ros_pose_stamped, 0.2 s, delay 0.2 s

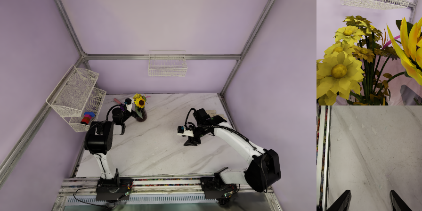R 211 -115 152, -2 54 -84, 100 -3 -4, 55. L 473 186 181, 78 -63 -1, -63 -78 0, 91. Camera -127 59 890, 64 -2 -77, -2 -100 1
right_pose: {position: {x: 0.2110, y: -0.1153, z: 0.1522}, orientation: {x: -0.693, y: -0.663, z: -0.189, w: 0.210}}
right_gripper: {position: 0.0553}
left_pose: {position: {x: 0.4725, y: 0.1861, z: 0.1806}, orientation: {x: 0.669, y: -0.234, z: 0.664, w: 0.236}}
left_gripper: {position: 0.0912}

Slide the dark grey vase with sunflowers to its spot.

right_gripper: {position: 0.0561}
left_pose: {position: {x: 0.4798, y: 0.1852, z: 0.1719}, orientation: {x: 0.679, y: -0.227, z: 0.658, w: 0.234}}
left_gripper: {position: 0.0800}
